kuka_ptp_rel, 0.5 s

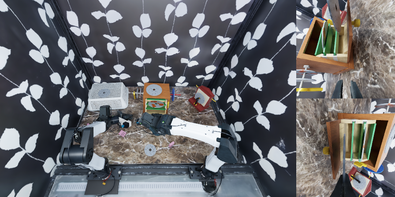R joints 64 97 81 -49 43 -33, 268 -4 193, 73 -3 -68, 68 -4 73, 3. L joints 1 86 35 9 60 98, 319 165 126, 39 -86 -33, -59 5 -81, 13. Camera -122 56 856, 64 -1 -77, -1 -100 1

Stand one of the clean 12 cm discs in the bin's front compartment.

R: PTP_REL {A1 -2.45, A2 1.75, A3 -1.86, A4 5.65, A5 -1.10, A6 -2.98}
R: GRIP(0.0)
L: GRIP(12.6)
